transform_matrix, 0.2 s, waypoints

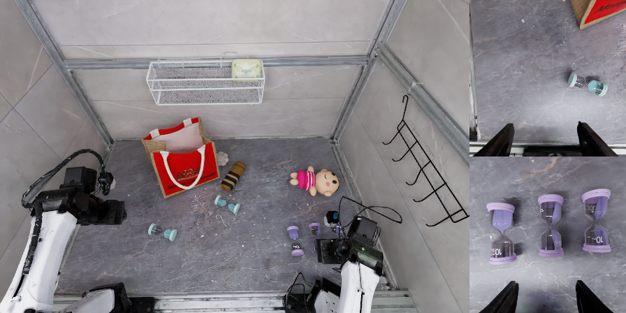R 148 -353 105, 40 1 -92, -1 -100 -2, 59. L 232 332 204, 32 0 -95, 0 -100 0, 64. Camera -110 -51 897, 64 -1 -77, -2 -100 -1
right matrix: 0.916 -0.007 0.400 0.148 -0.012 -1.000 0.011 -0.353 0.400 -0.015 -0.916 0.105; gripper: 0.059
left matrix: 0.946 -0.001 0.324 0.232 -0.003 -1.000 0.004 0.332 0.324 -0.004 -0.946 0.204; gripper: 0.064

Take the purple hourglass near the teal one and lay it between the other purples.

right matrix: 0.913 0.008 0.408 0.148 0.005 -1.000 0.010 -0.354 0.408 -0.007 -0.913 0.113; gripper: 0.060
left matrix: 0.946 -0.001 0.325 0.232 -0.003 -1.000 0.004 0.332 0.325 -0.004 -0.946 0.204
